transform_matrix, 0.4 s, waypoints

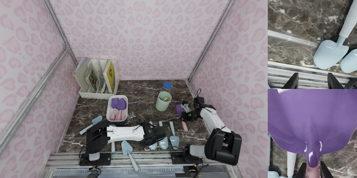R 243 -328 88, 19 21 -96, 10 -98 -20, 19. L 86 -41 76, 8 -11 -99, 33 -93 13, 47. Camera -119 60 894, 64 -2 -77, -2 -100 1
right matrix: 0.976 0.098 0.194 0.243 0.056 -0.976 0.211 -0.328 0.210 -0.195 -0.958 0.088; gripper: 0.019
left matrix: 0.940 0.330 0.081 0.086 0.338 -0.935 -0.112 -0.041 0.039 0.133 -0.990 0.076; gripper: 0.047

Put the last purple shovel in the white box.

right matrix: 0.838 -0.385 0.388 0.218 -0.447 -0.890 0.083 -0.197 0.313 -0.243 -0.918 0.104; gripper: 0.000
left matrix: 0.859 0.488 -0.154 0.010 0.481 -0.873 -0.082 0.070 -0.174 -0.003 -0.985 0.065
